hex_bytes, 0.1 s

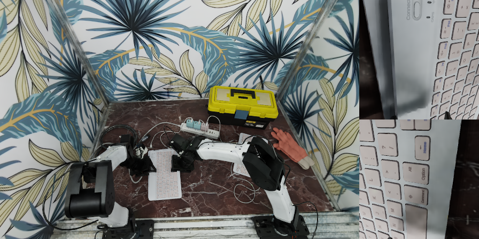R -40 804 330, -39 92 -3, 92 39 7, 41. L -164 797 323, 48 87 4, 87 -49 11, 41. Camera 832, -3 78 63, 100 3 0

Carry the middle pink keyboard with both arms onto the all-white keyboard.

80C7F78118017FD7FA9168047EF80F8008008008FB
